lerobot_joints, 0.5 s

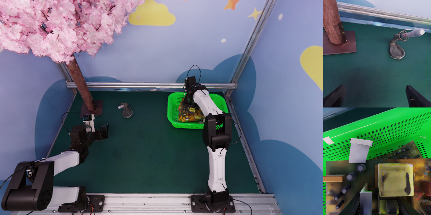R joints 9 126 115 -54 14 29, 525 -261 114, 41 -18 -89, -38 -92 1, 50. L joints 1 77 22 30 8 -7, 366 287 105, 90 -13 -42, -6 -98 16, 92. Camera -125 -54 879, 63 -1 -77, 0 -100 1
{"right_j1.pos": 9.5, "right_j2.pos": 126.4, "right_j3.pos": 114.8, "right_j4.pos": -54.0, "right_j5.pos": 14.3, "right_j6.pos": 28.6, "right_grip.pos": 54, "left_j1.pos": 1.1, "left_j2.pos": 77.5, "left_j3.pos": 21.6, "left_j4.pos": 30.4, "left_j5.pos": 8.1, "left_j6.pos": -7.1, "left_grip.pos": 100}

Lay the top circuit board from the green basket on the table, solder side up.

{"right_j1.pos": 10.3, "right_j2.pos": 114.8, "right_j3.pos": 107.4, "right_j4.pos": -53.9, "right_j5.pos": 12.3, "right_j6.pos": 19.5, "right_grip.pos": 7, "left_j1.pos": -3.1, "left_j2.pos": 61.2, "left_j3.pos": 29.3, "left_j4.pos": 2.7, "left_j5.pos": 21.8, "left_j6.pos": -19.9, "left_grip.pos": 100}
